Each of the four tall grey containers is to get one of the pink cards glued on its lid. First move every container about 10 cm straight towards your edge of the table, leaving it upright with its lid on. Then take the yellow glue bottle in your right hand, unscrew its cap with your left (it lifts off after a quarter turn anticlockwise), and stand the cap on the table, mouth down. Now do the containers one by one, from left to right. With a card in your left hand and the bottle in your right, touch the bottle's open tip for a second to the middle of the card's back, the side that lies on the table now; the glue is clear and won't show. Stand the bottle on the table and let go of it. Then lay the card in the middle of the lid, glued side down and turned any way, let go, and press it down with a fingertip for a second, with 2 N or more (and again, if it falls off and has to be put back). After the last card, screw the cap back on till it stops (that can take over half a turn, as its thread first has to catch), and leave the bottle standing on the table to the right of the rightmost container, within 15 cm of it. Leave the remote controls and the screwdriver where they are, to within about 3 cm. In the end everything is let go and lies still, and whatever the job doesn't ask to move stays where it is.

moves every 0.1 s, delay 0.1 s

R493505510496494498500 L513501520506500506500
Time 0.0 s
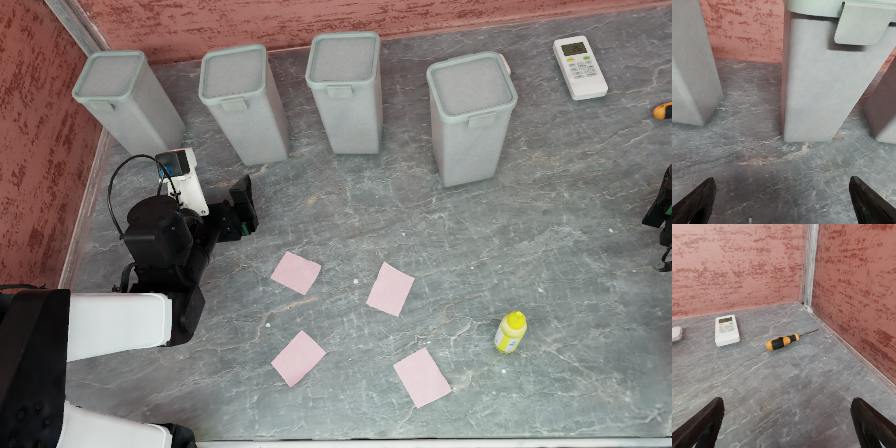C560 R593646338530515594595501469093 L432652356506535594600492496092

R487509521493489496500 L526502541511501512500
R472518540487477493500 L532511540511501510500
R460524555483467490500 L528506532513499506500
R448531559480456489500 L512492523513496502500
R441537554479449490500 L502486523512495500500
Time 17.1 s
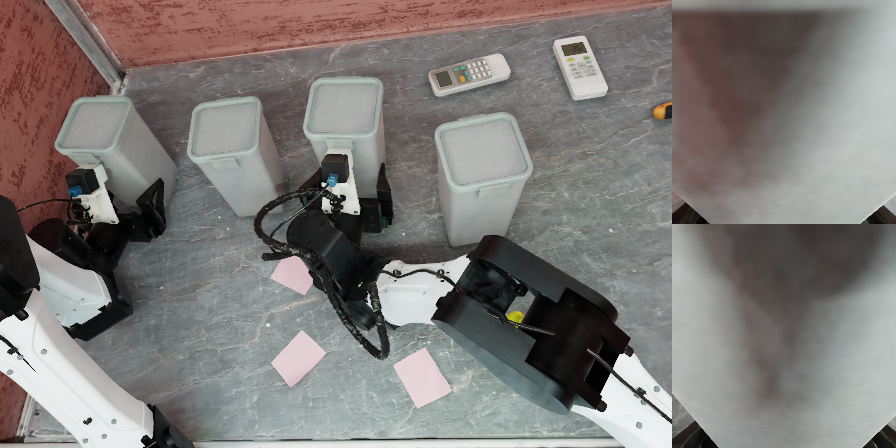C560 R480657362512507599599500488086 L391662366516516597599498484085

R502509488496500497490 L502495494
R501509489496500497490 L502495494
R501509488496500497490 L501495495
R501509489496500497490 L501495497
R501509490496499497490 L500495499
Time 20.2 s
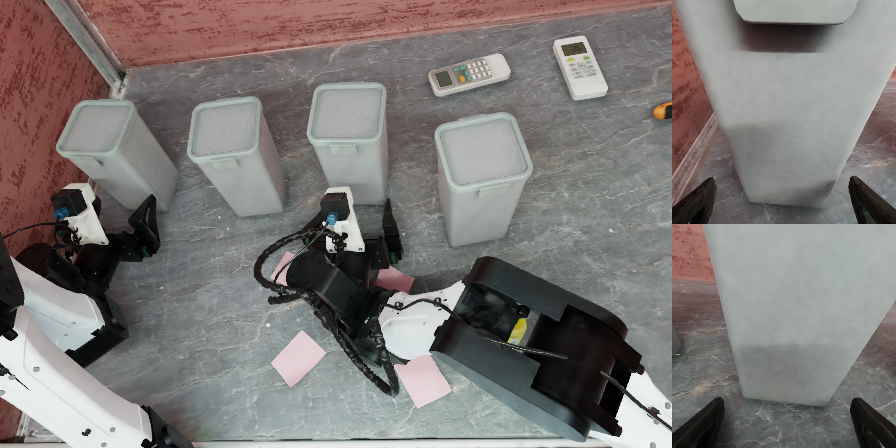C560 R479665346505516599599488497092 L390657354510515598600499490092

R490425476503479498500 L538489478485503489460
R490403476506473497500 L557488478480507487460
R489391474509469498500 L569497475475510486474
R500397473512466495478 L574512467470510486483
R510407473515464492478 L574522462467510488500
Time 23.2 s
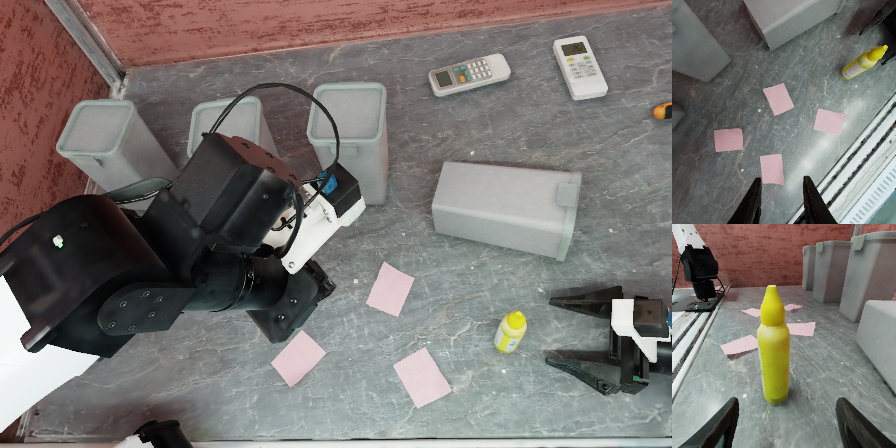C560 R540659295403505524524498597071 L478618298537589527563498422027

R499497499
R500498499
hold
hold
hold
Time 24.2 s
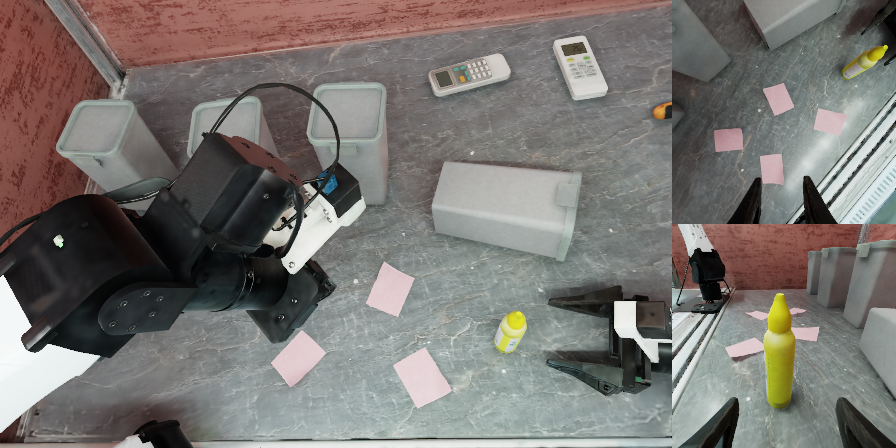C560 R539658294402504522521497598071 L478618298537589527563498422027

hold
hold
R495502501500498500500
R490504502500494500500
R482508503499490500500
R476510503498487500500
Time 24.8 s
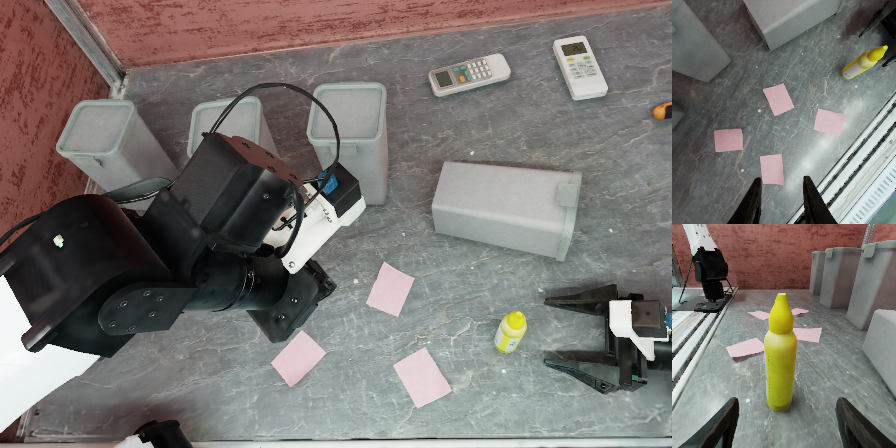C560 R537658295401504516516495599071 L478618298537589527563498422027

R474512501496486500500
R476513499496487500500
R482512499495491500500
R486512498495493500500
R492508497496496500500
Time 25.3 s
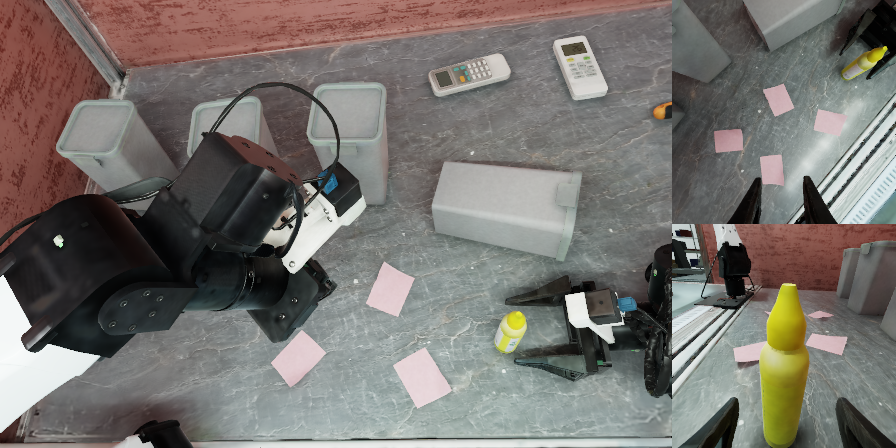C560 R528662296400504499499496600071 L478618299537589527563498422027

R496505498497498500500
R498503498
R499503498
R499503498
R499503498
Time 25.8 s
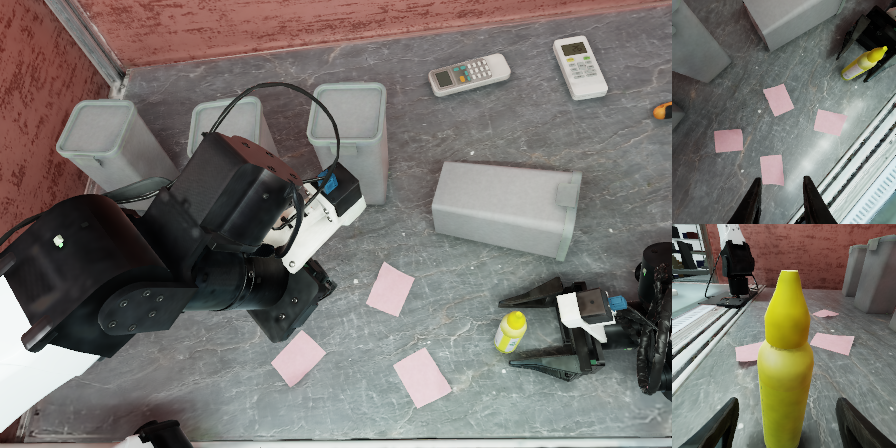C560 R528663296400504498498496600071 L478618299537589527563498422027

R499502498
hold
hold
hold
hold
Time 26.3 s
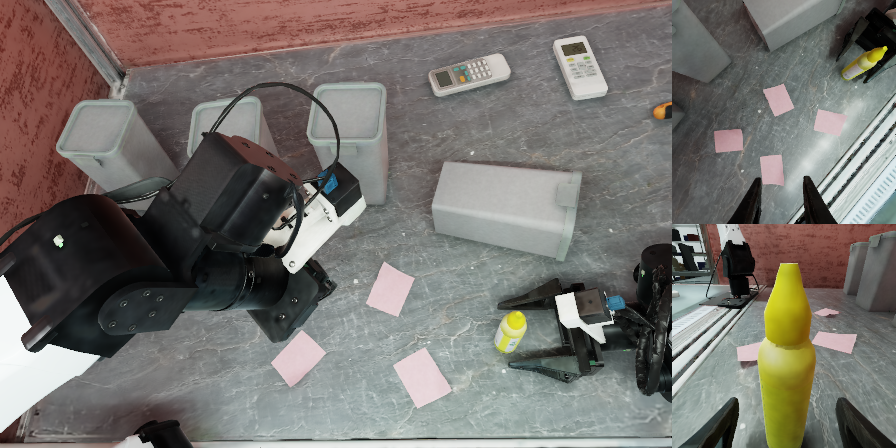C560 R527663296400504498498498600071 L478618299537589527563498422027

R500500500500500500460
R500500500500500500460
R500500500500500500463
R500500500500500500483
R500500500500500500486
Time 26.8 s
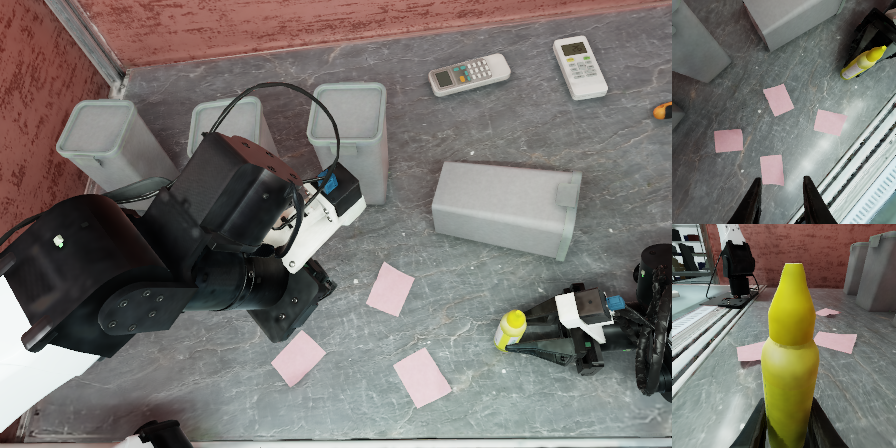C560 R527663296400504498498498600029 L478618299537589527563498422027

R500500500500500500487
R500493500500500500487
R500486500
R492477502508505494490
R485471505517510488490
R477476509523519483490
R475488516523528481490
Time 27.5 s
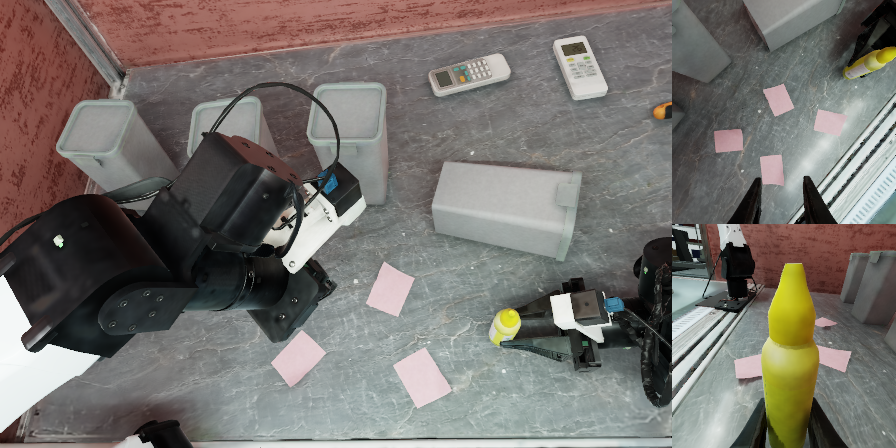C560 R522653294400510502500482598029 L478618299537589527563498422027

R478500523517535483490 L506498500500503501500
R484498531516541486490 L512497500500505501500
R491490537515544491490 L527494498500510503500
R496481539515546496490 L538492495500514504500
R500473539514548502490 L546493493500516505500
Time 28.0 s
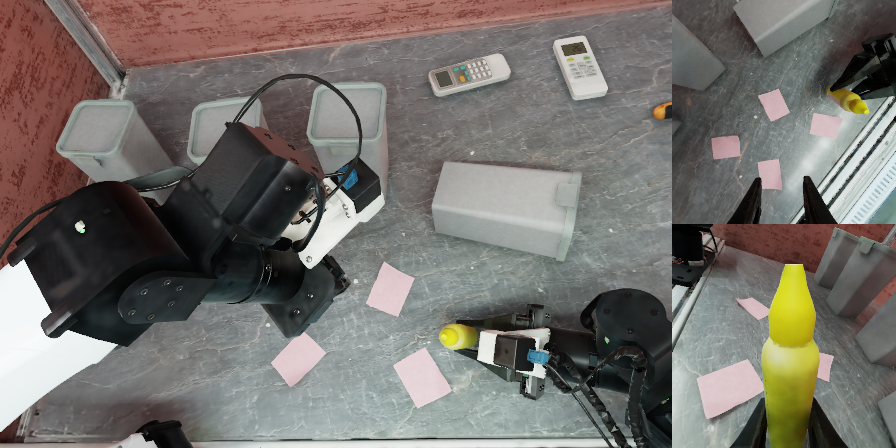C560 R510656294410527535524464590029 L486616298538589524556498417027

R503467537514549506490 L545496491500516505500
R506460533514546510490 L534505493501512504500
R508455532513544514490 L524512495502509503500
R509457531511535514490 L514518500502505501500
R510461527510526514490 L511522505503503499500
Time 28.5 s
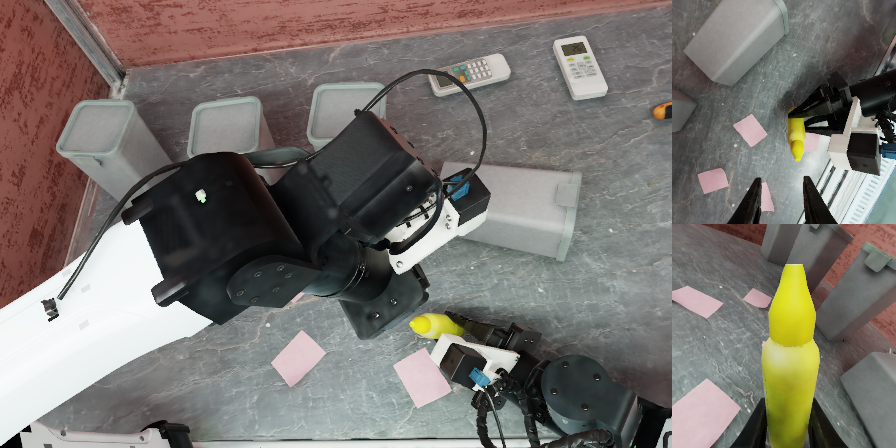C560 R506653298432525569555454570029 L501617295540590518542500409027

R510466522508518512490 L508526506502501499500
R507470517507512511490 L506525505502501499500
R503470513507508511490 L505515504502501498500
R500471511507506511490 L503509503
R499473509506505510490 L501504502
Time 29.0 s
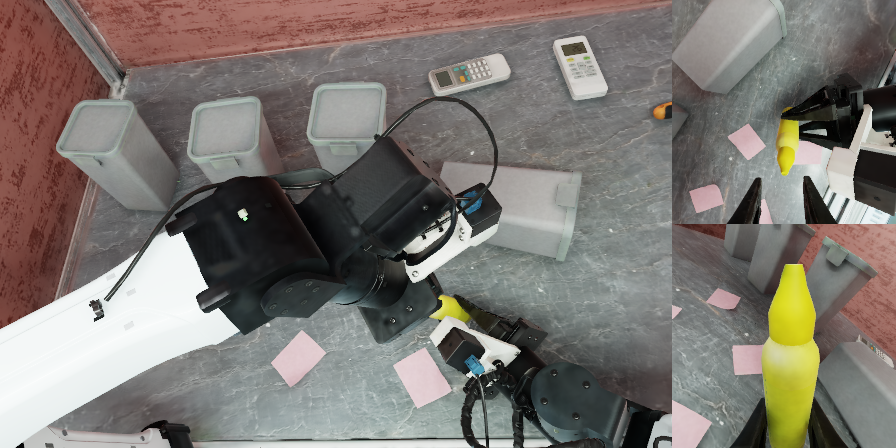C560 R509650302441520578565454561029 L504624297541589519541500409027

R499478506505503508490 L499504501
R500486503503501505490 L497505500
R500492501502500503490 L496505499
R499495500 L496505499
L497502500
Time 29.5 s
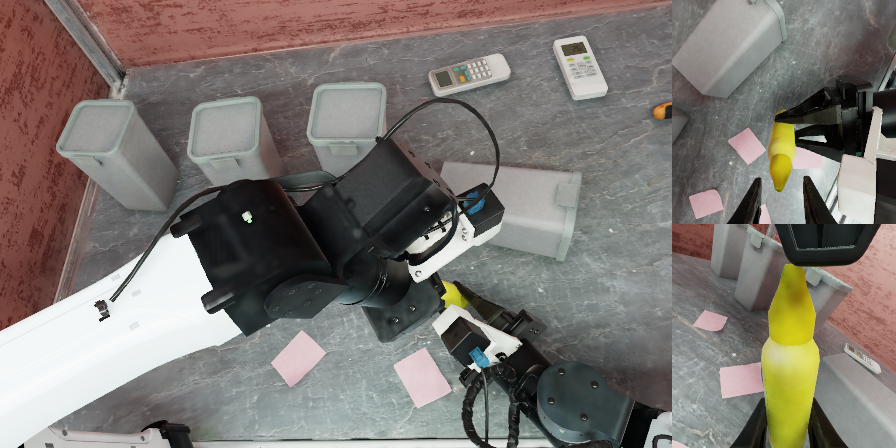C560 R508645303442512580570457557029 L504625297541589519541501409027

L498499500
L499498500
L499498500
hold
R500502499
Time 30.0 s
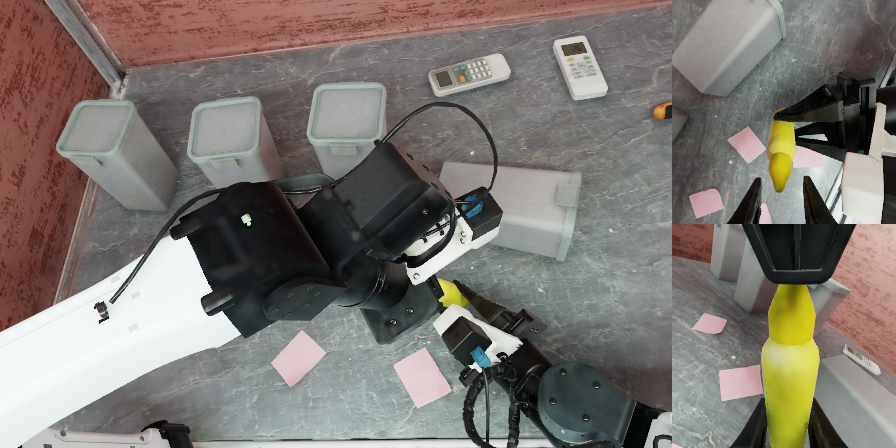C560 R508644303442512580570457557029 L503625297542589519540501408027

R500502499
hold
R500502499
hold
R500502500 L500504501500499502500
R500502500 L500508502499499503500
R501502500 L501513503498499504500
R501502500 L502518503497499506500
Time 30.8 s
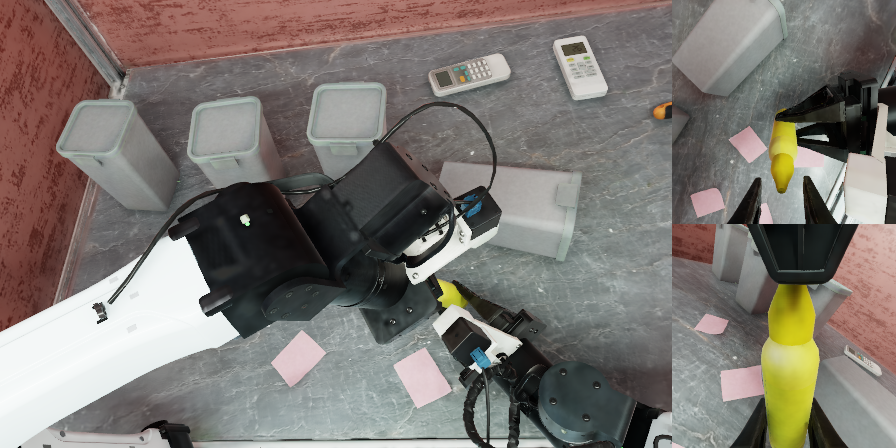C560 R508644303441512580569457558029 L503625297541589520541502409027

R501502500 L503521503497499506500
L504521502497500506500
L503514501497500504500
L503510501498500503500
L502507501
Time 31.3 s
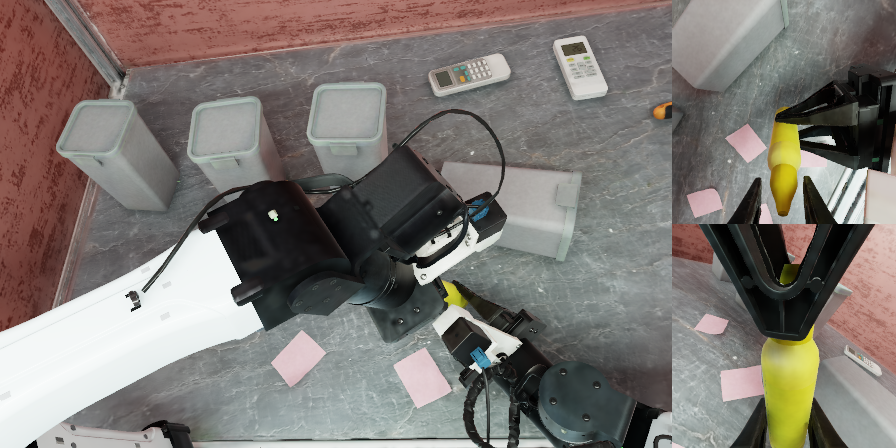C560 R508644303441512580569457558029 L504630298537591518541501409027

L502506501
L502506501
L502506501
L502505500
L502501500
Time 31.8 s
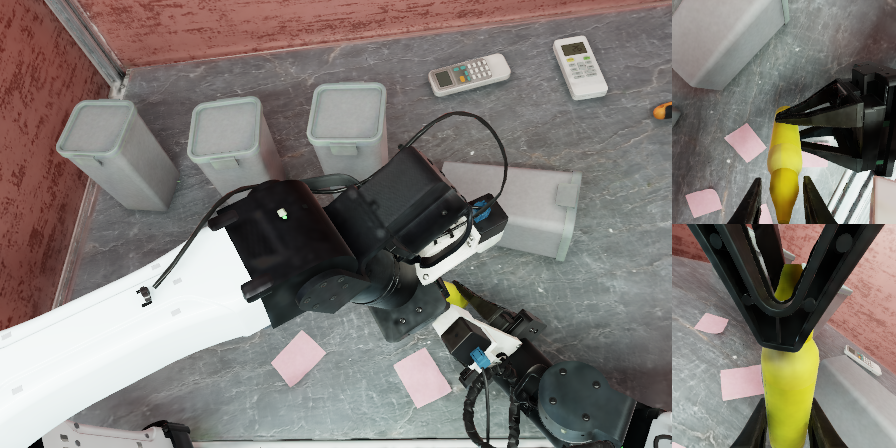C560 R508645303441512580569456558029 L504631298535592517541501409027

hold
L501498500
L501498500
L501498500
L501498500
L501498500
L501498500
hold
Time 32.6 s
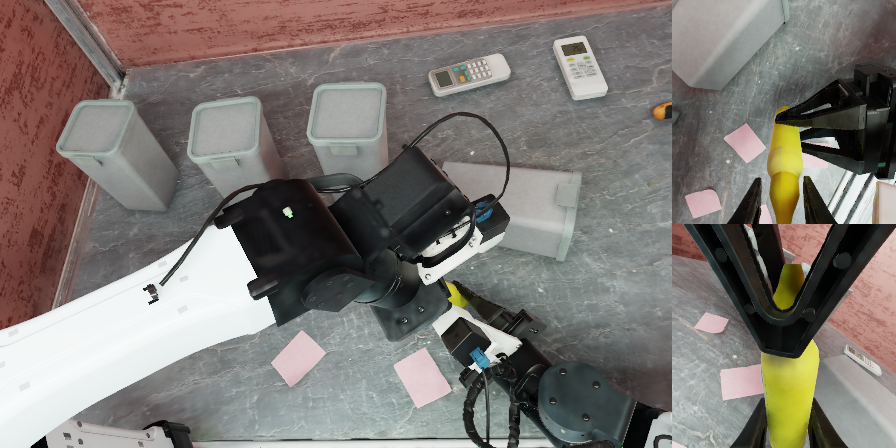C560 R508645303441512580569456558029 L504631298535592517541501409027

hold
hold
hold
L499500499500500501481
L499500499500500501481
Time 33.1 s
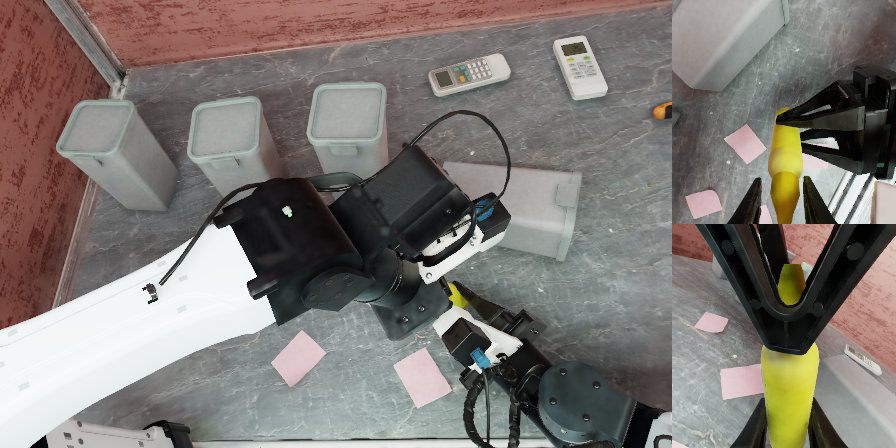C560 R508645303441512580569456558029 L505631298536592517541501409019

L499500500500499501490
L499500500500499500490
L499500500500500500490
hold
hold
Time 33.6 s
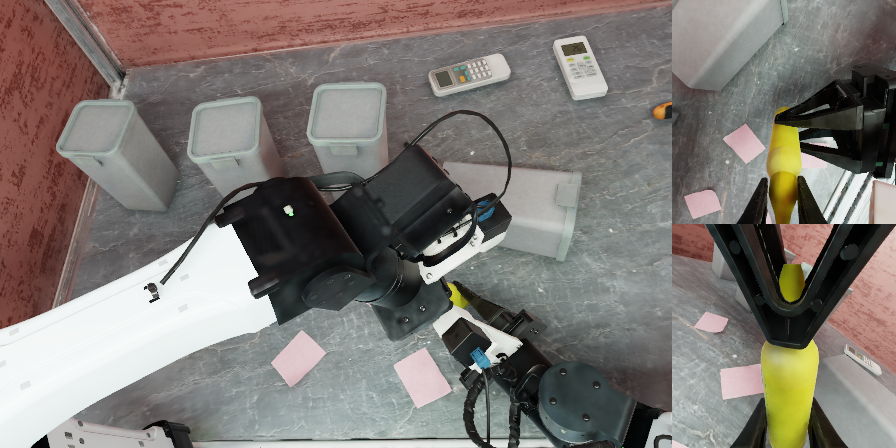C560 R508645303441512580569456558029 L505631298535592516541501409019

L499500500495487497490
L499500500490474495490
L499500500483458491490
L499500500479447489490
L500500500476440487490
L500500500475437486490
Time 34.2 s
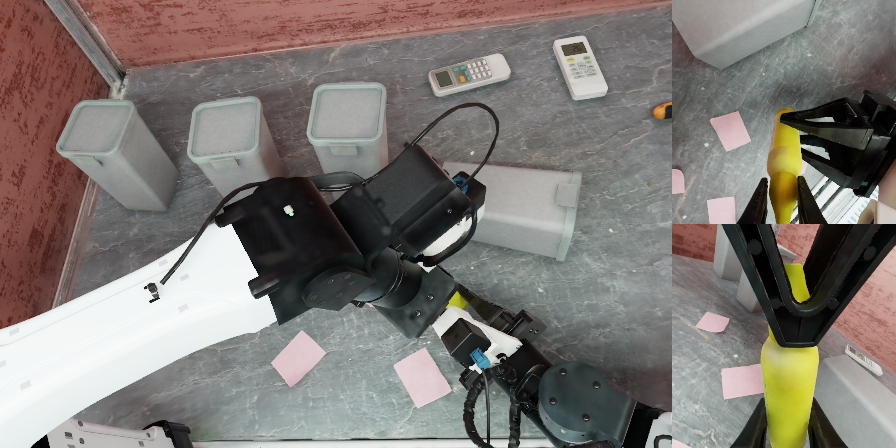C560 R508645303441513579569456558029 L505631299536592517575482436019

L500499500474436486490
L500499500474435485490
L500499500473435485490
L500498499473435485490
L499498499473435485490
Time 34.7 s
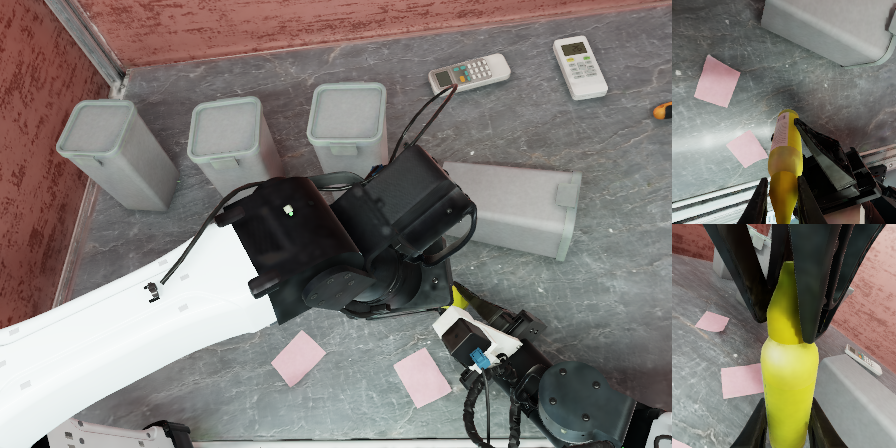C560 R508645303441513580569456558029 L505630301537591519591461512019

L499497499474436485490
R499498500 L497492498480452489490
R498497500 L495486497487469492490
R498496500 L494483496492483495490
R498497500 L493482496495491497490
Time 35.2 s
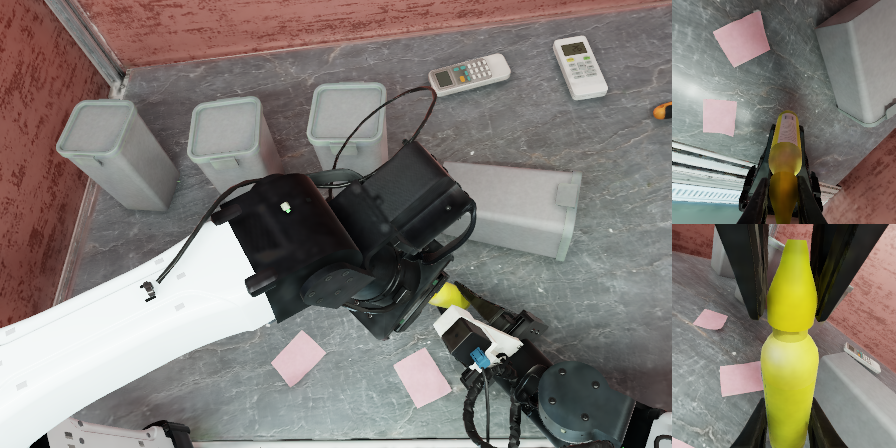C560 R509645303442513580569456557029 L504629302536591520565460564019

R498498500 L494485496497495497490
R498498500 L494490496498497498490
R498498500 L494494496
R498498500 L495496497
L496496497
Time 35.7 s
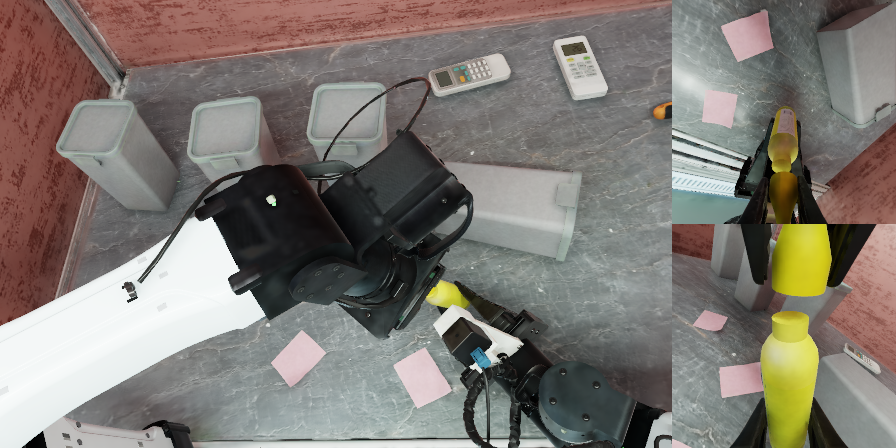C560 R509645303442513580569456557029 L503626302536591520562460567019

R498499500 L496496498
L497496498
L498498498
hold
hold
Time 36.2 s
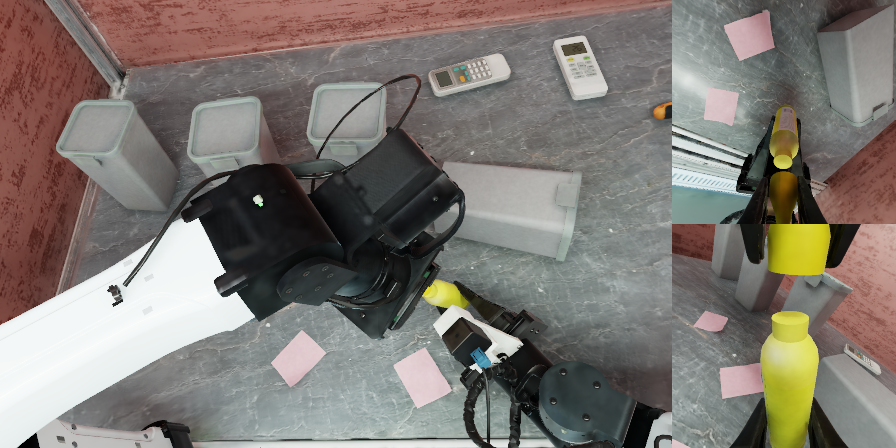C560 R508645303441512580569456558029 L502624301537591520561460568019

hold
hold
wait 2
L482502497503509506490
L465502494506518511490
L453526494505531520490
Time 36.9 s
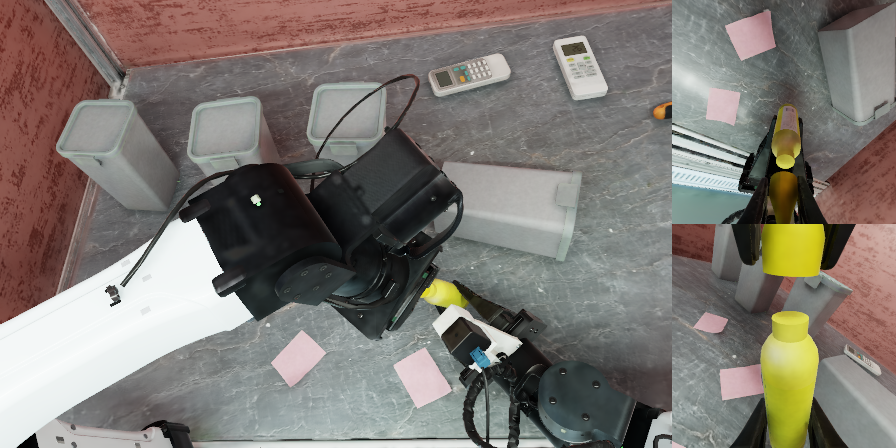C560 R508645303441512580569456558029 L500624301536591519565460564019

L449552494503540528490
R506506503498494497490 L457578495498547531490
R511511506497488495490 L466589496495552531490
R519520507494481492490 L480588497495558525490
R522530501491474490490 L492583498495563518490
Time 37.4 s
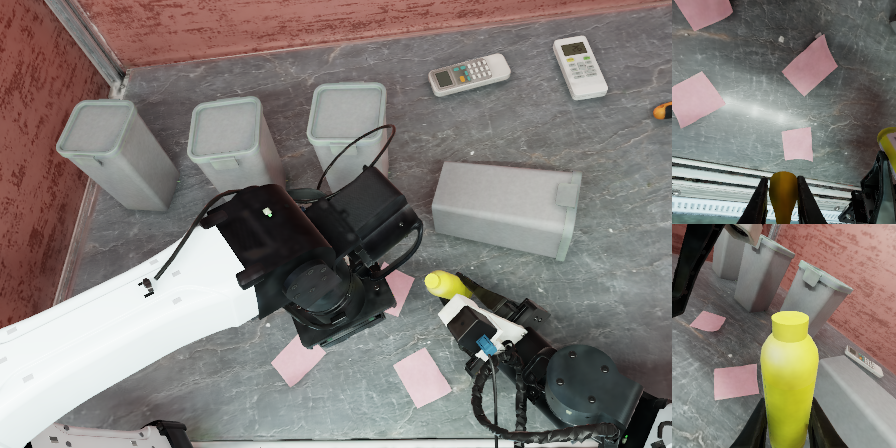C560 R512645308438514577566456561029 L484649297510599503597490523019

R522535493487468491490 L500565500498554510490
R520537486484464494490 L505551502501543504490
R519533479480461500490 L505536502502528501490
R518529475478460507490 L503530502502517501490
R520518474476459517490 L500524500501510502490
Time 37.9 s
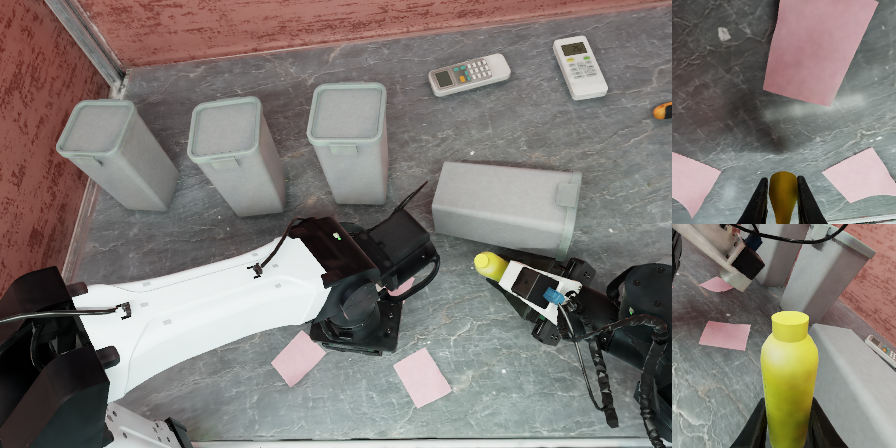C560 R527654315421527555546465582029 L486668297505600498597495477019

R523510471475460526490 L498521499501506503490
R519505469477465529490 L496516498500504503490
R514503467480470529490 L495513497500503504490
R504506467485477522490 L494512496500503505490
R498508471490483515490 L493511495499503505490
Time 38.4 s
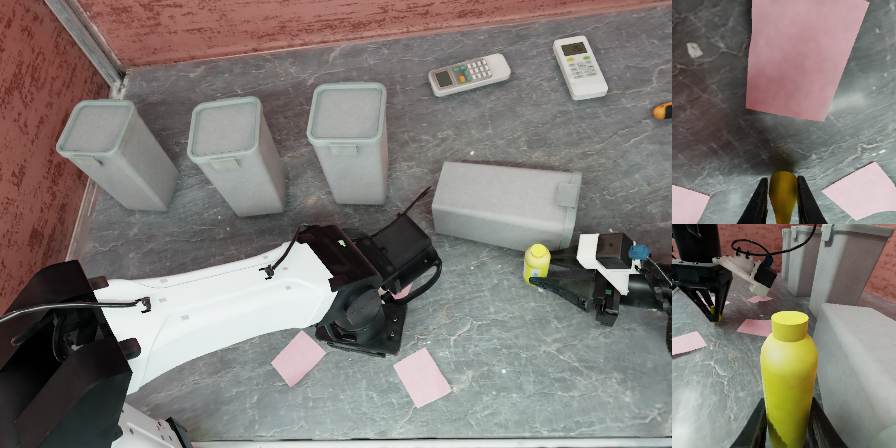C560 R538659314404511524524494597029 L487670297506600499596494474019

R496504477494489509490 L492511495499503505490
R497501483494493506490 L492511495499503505490
R498499486494495504490 L493509496499502505490
R499501486492496504490 L495505497500501503490
R499503487491497503490 L498502499
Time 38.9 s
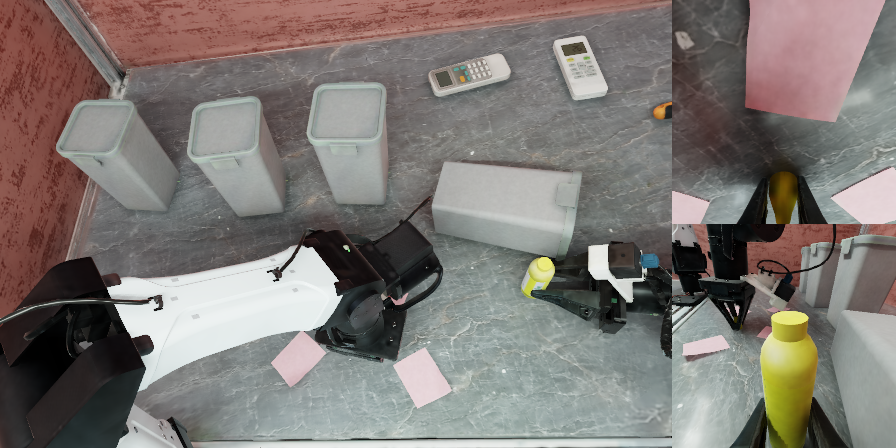C560 R538659311402506518517492598029 L485672296503600498596496472019

R499504487490497503490 L498502500
R499504488491498503490 L498502499
R500504490491498502490 L498502499
R500504493494499501490 L498502499
R501503497496500500490 L498502499
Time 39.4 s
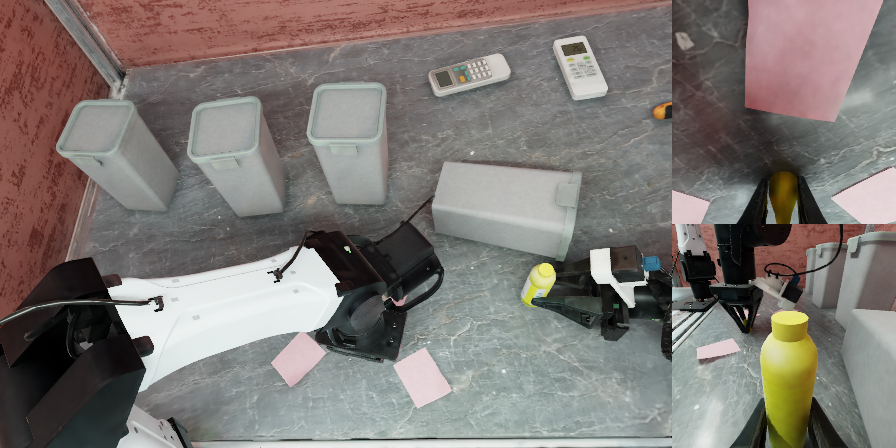C560 R537660308401504515515501599029 L485672296503600499596497472019

L498502499
R500498501 L498502499
R500497502503500500490 L498502499
R500497502503500500490 L498502499
R500498502 L498502499
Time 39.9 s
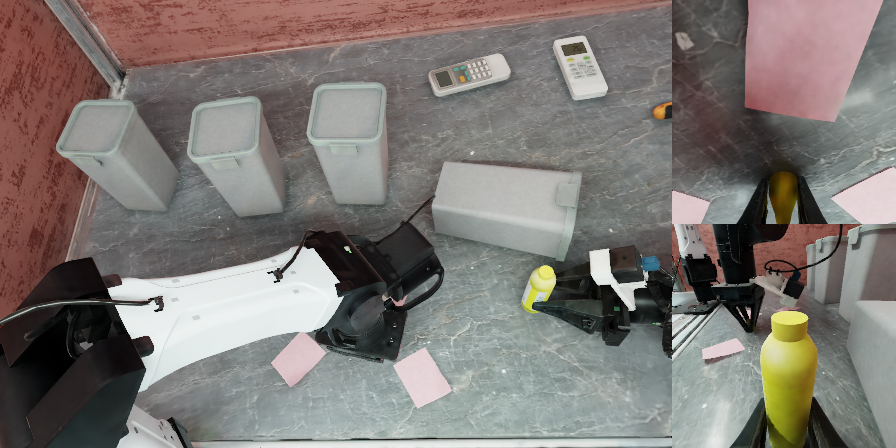C560 R538660308401504515515502599029 L485672296503600499596497472019

L498502499
L497502499
L497502499
L498502499
L497502499
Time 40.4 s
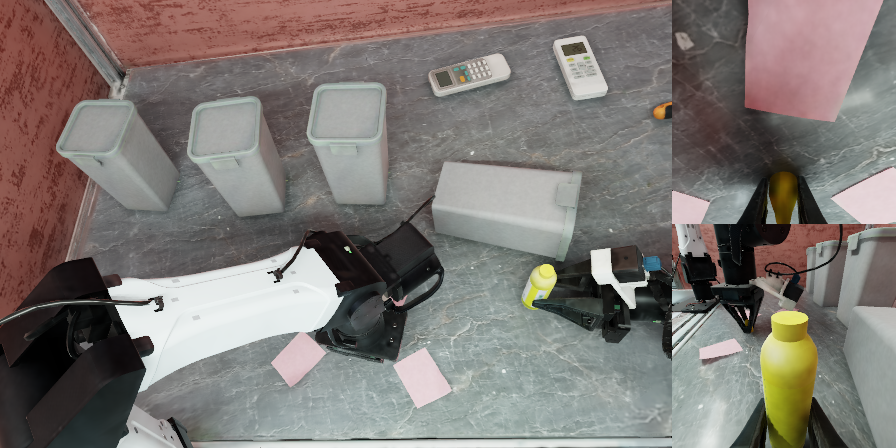C560 R538659308401504515515499599029 L485672296503600499596497472019

L497502499
R500502499 L498502499
R492500491499497500490 L498502499
R484498483499493500490 L497502499
R477496474500490500490 L497502499
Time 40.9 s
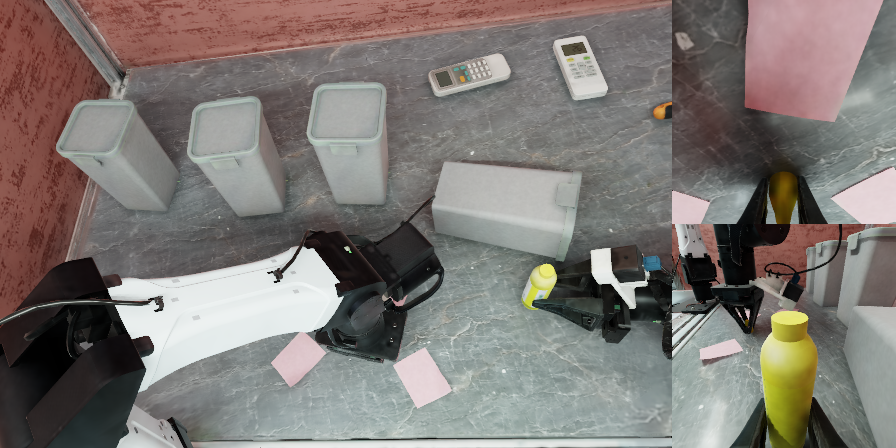C560 R537660307401504514514501599029 L485672296503600499596497472019

R473493470501488500490 L497502499
R481497478502491500490 L497502499
R489503489503495500490 L498502499
R496507497503498500490 L497502499
R497511498 L497502499
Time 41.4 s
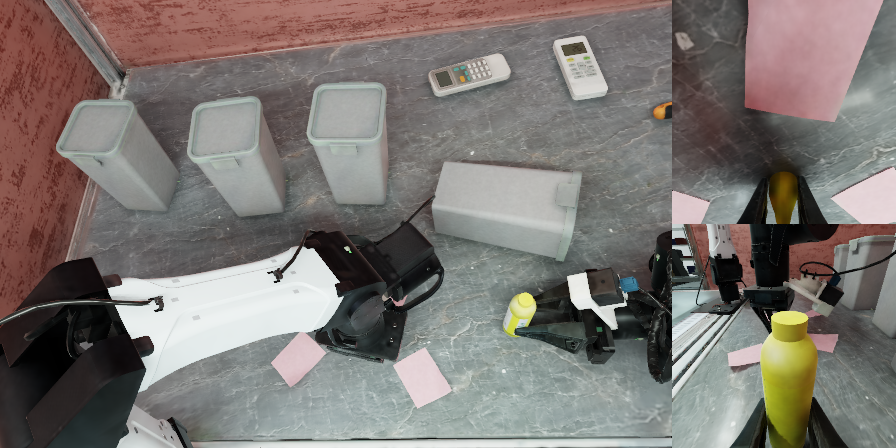C560 R530661299400504503503502600029 L485672296503600499596497472019

R497509499 L498502499
R497506499 L498502499
R497502500 L497502499
R497501500 L497502499
R497501500 L498502499
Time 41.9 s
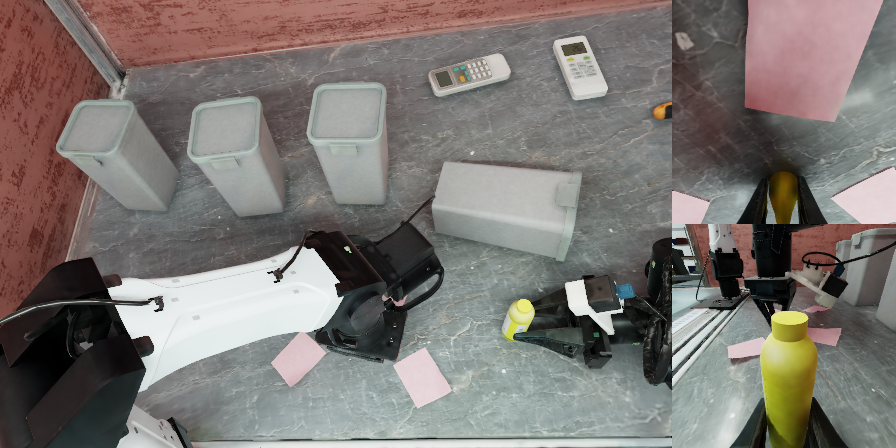C560 R530663299400504503503501600029 L485672296503600499596497472019

R497501500 L498502499
R497501500 L498502499
R497501500 L497502499
R498501501 L498502499
L498502499
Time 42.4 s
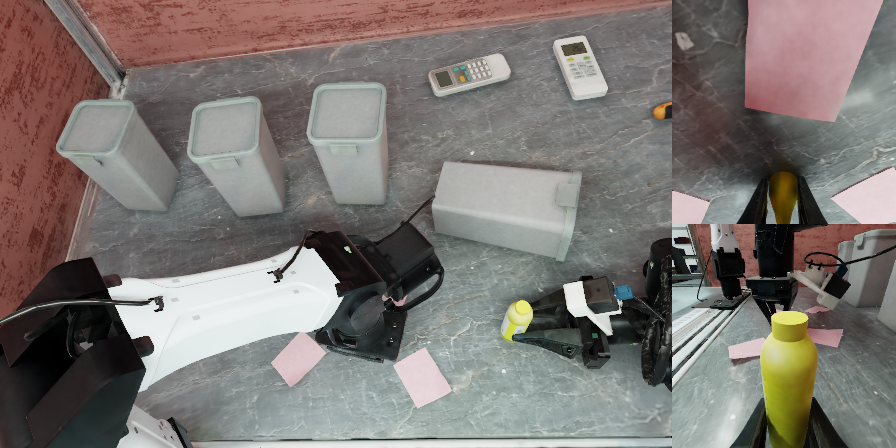C560 R530663299400504502502500600029 L485672296503600499596497472019

R500501501500501499529 L497502499
R500501501500501499529 L498502499
R500501500499501499520 L497502499
L497502499
L497502499
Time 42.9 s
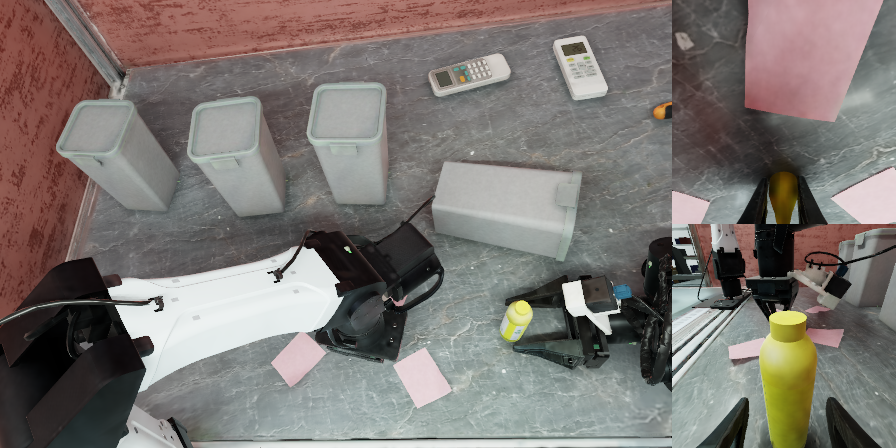C560 R530663299400504501501502600056 L485672296503600499596497472019

L498502499
L498502499
L497502499
L498502499
L497502499
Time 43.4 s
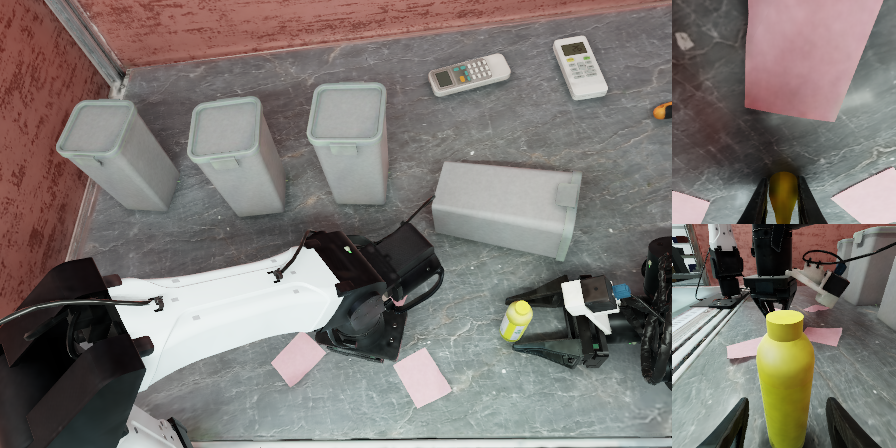C560 R530663299400504502502501600056 L485672296503600499596497472019

L497502499
L498502499
L497502499
L497502499
L497502499
L498502499
L498502499
R508498501500504500500 L497502499
R516497502500508500500 L498502499
R525495502499513500500 L498502499
R532494504499517500500 L498502499
R530494507501516500500 L498502499
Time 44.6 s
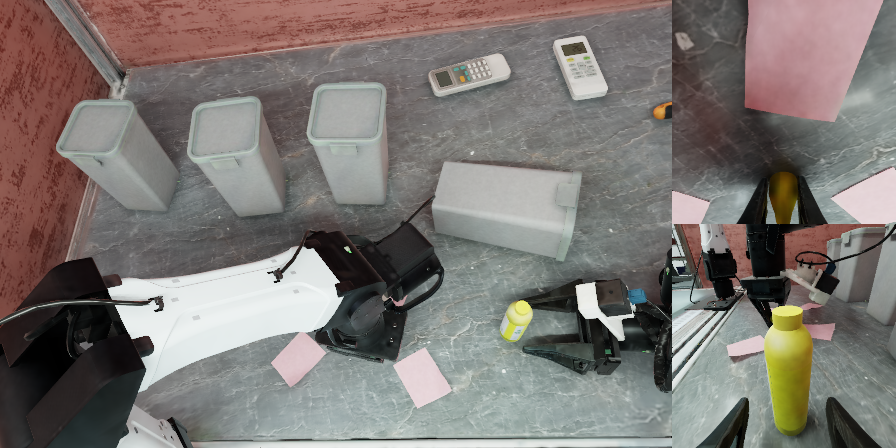C560 R536662298401505513513504599056 L485672296503600499596497472019

R527496511501514500500 L497502499
R519499521502510499500 L497502499
R514501528502507498500 L498502499
R512502533502504498500 L498502499
R512503534501504499500 L498502499
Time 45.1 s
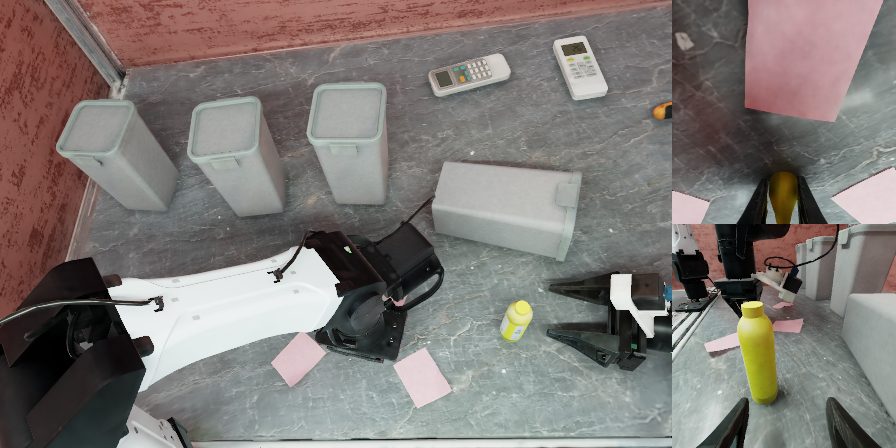C560 R542661305403505525525500597056 L485672296503600499596497472019

R513504529499504500500 L497502499
R513505525497504500500 L498502499
R513507524495504501500 L497502499
R513508524495504501500 L497502499
R513508524495503501500 L498502499
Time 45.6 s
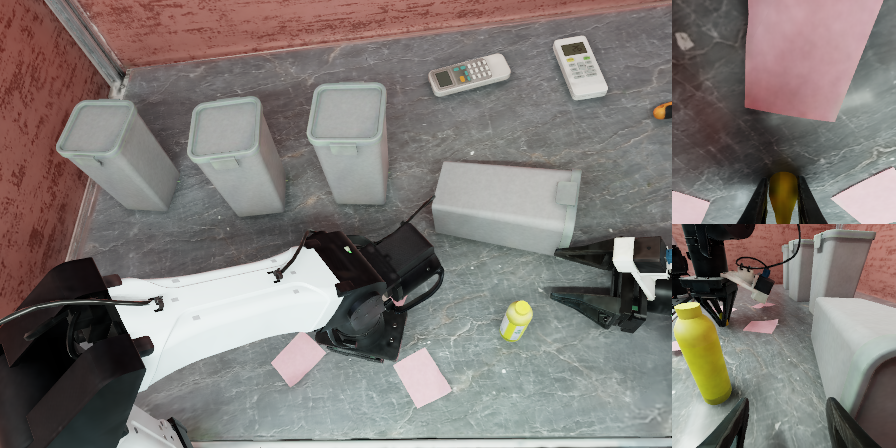C560 R546661316404505528528496596056 L485672296503600499596497472019

R513508524495503501500 L498502499
R513507525496503501500 L498502499
R512508524496503501500 L498502499
R511508524496502501500 L497502499
R511506526496502501500 L498502499
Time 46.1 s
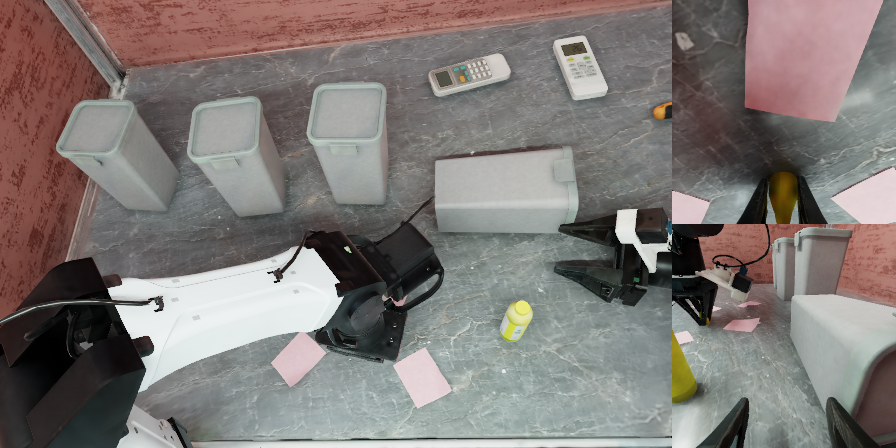C560 R549661325405505529529497596056 L485672296503600499596497472019

R511506526495502501500 L498502499
R511507525495502501500 L497502499
R510508523495502501500 L497502499
R510508521495502501500 L498502499
R508508514496502501500 L498502499
